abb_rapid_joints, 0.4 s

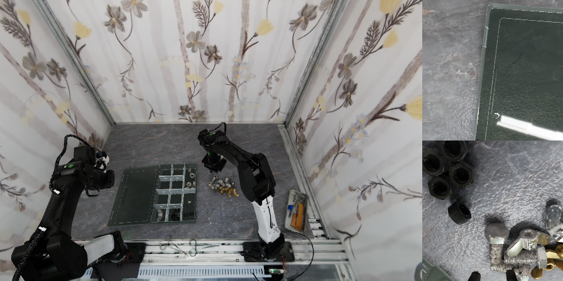R joints 32 121 101 -70 0 61, 344 -88 79, 0 0 -100, -50 -87 1, 18. L joints 16 67 59 -64 3 5, 238 365 162, 32 5 -95, 16 -99 0, 20. Camera -130 -74 887, 64 0 -77, -1 -100 0
T_ROB_R: MoveAbsJ [31.6,120.6,101.2,-70.4,-0.1,61.3], vmax, fine, tool0;
T_ROB_R: g_MoveTo 17.5;
T_ROB_L: MoveAbsJ [16.2,66.8,59.2,-63.6,3.1,4.7], vmax, fine, tool0;
T_ROB_L: g_MoveTo 20.3;

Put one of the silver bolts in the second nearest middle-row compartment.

T_ROB_R: MoveAbsJ [31.4,121.7,97.5,-66.1,-0.3,62.2], vmax, fine, tool0;
T_ROB_R: g_MoveTo 38.8;
T_ROB_L: g_MoveTo 19.9;
